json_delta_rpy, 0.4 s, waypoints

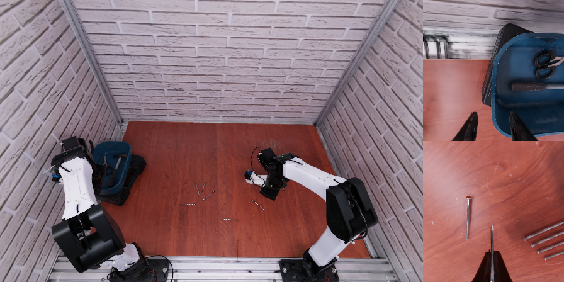R 273 -192 55, -2 -1 -100, 85 -53 -1, 2. L 249 483 166, 13 21 -97, 99 2 13, 36. Camera -106 74 887, 63 -2 -78, 0 -100 3

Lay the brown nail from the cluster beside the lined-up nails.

{"right": {"position": {"x": 40.8, "y": -63.3, "z": 0.8}, "rotation": {"roll": 0.2, "pitch": -0.7, "yaw": -29.5}, "grip": 0.00}, "left": {"position": {"x": -0.1, "y": 0.1, "z": 0.1}}}
